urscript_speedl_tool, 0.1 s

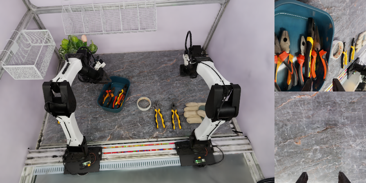R 284 761 615, -3 88 48, 100 0 6, 40. L -186 748 543, 67 74 3, 74 -67 -7, 24. Camera 898, -1 85 53, 100 1 0

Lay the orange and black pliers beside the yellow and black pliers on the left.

speedl(in_tool([0.000, 0.000, 0.000, 0.00, 0.00, 0.00]), a=5) # right
rq_move(139) # right
speedl(in_tool([-0.058, -0.004, 0.063, -0.10, -0.24, -0.16]), a=5) # left
rq_move(138) # left
